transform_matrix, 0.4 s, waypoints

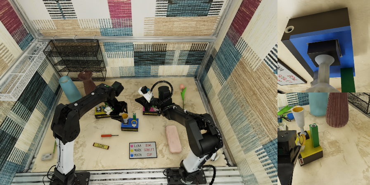R 382 -57 189, 37 89 -27, 92 -39 -4, 0. L 316 26 111, -18 -40 -90, 94 -33 -5, 64. Camera -116 -60 887, 62 -1 -78, -3 -100 -1
right matrix: 0.142 0.918 0.370 0.382 0.234 -0.394 0.889 -0.057 0.962 -0.039 -0.271 0.189; gripper: 0.000
left matrix: 0.276 0.944 -0.181 0.316 0.858 -0.327 -0.396 0.026 -0.433 -0.047 -0.900 0.111; gripper: 0.064

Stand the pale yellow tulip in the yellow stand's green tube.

left matrix: 0.401 0.903 -0.154 0.320 0.832 -0.429 -0.352 0.063 -0.384 0.013 -0.923 0.187
